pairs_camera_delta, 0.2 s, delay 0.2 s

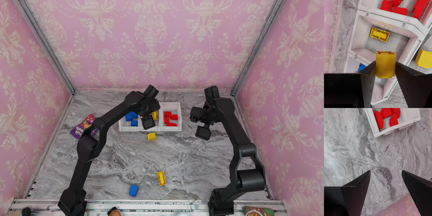R 201 76 838, -8 34 94, 34 -87 35, 59. L -92 37 948, 2 27 96, 35 90 -26, 27. Camera 880, 0 -63 -78

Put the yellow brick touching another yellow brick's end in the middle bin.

R: rotation rx=-0.1 ry=+0.0 rz=+0.0 | L: position x=+5 y=-28 z=+62 rotation rx=+5.7 ry=+5.0 rz=+13.3 grip=-27
